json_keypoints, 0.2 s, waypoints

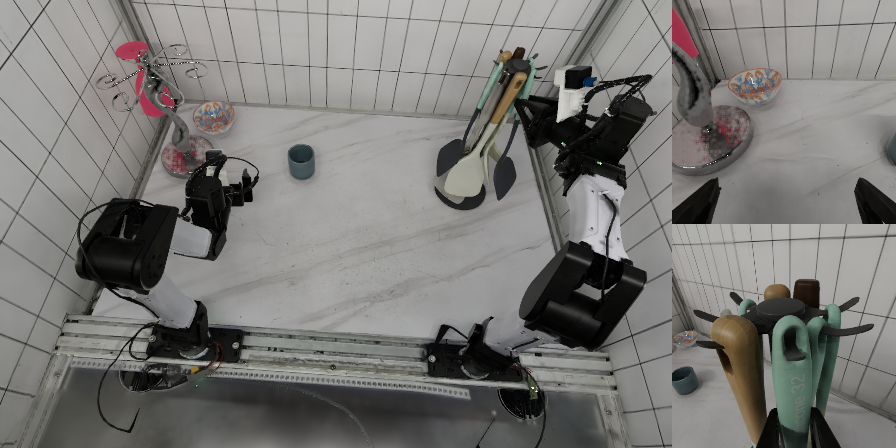R 432 -344 345, 85 51 -11, 52 -86 -1, 18. L 392 299 105, 96 12 -26, 11 -99 -4, 93. Camera -190 8 867, 51 1 -86, 6 -100 3
{"right": {"points": [329.5, -405.4, 359.0, 421.8, -327.6, 345.6, 441.2, -359.7, 345.4]}, "left": {"points": [276.6, 284.6, 136.3, 398.0, 243.2, 102.9, 385.3, 355.0, 107.8]}}

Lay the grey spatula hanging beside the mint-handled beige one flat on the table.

{"right": {"points": [308.9, -410.6, 375.8, 404.4, -342.3, 349.5, 414.6, -359.5, 349.3]}, "left": {"points": [276.6, 284.6, 136.3, 398.0, 243.2, 102.9, 385.3, 354.9, 107.9]}}
